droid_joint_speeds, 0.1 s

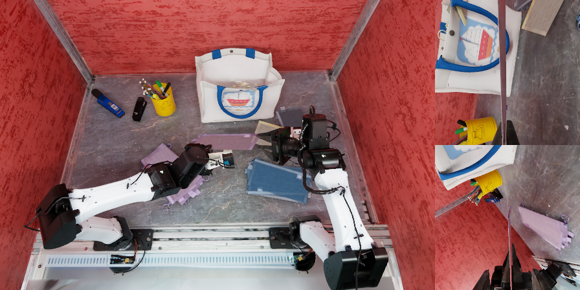R joints 5 57 52 -39 -45 82, 257 -166 242, 46 73 -50, -60 -16 -78, 39. L joints -61 77 52 -8 -29 46, 261 0 199, 78 -39 -49, -59 -19 -78, 2. Camera -142 -30 982, 47 0 -88, -1 -100 -1

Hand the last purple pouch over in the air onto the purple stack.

[-0.62, 0.16, 0.02, -0.21, -0.19, -0.65, 0.58, -0.07, -0.42, -0.49, -0.01, -0.26, 0.08, 1.00]
